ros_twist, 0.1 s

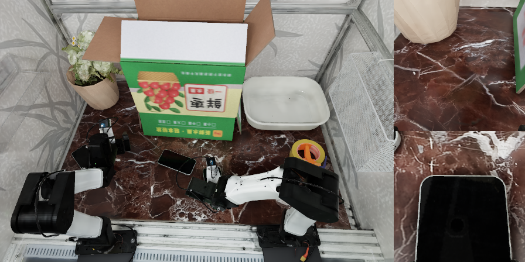R 185 -71 21, 57 0 -82, 10 -99 7, 71. L 376 321 98, 90 14 -41, 12 -99 -8, 93. Camera -143 -19 878, 56 1 -83, -3 -100 -3

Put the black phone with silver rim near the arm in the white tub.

right_twist: {linear: {x: 0.096, y: -0.092, z: 0.113}, angular: {x: -0.01, y: -0.25, z: -0.32}}
right_gripper: {position: 0.056}
left_twist: {linear: {x: 0.000, y: 0.000, z: 0.000}, angular: {x: 0.00, y: 0.00, z: 0.00}}
left_gripper: {position: 0.093}
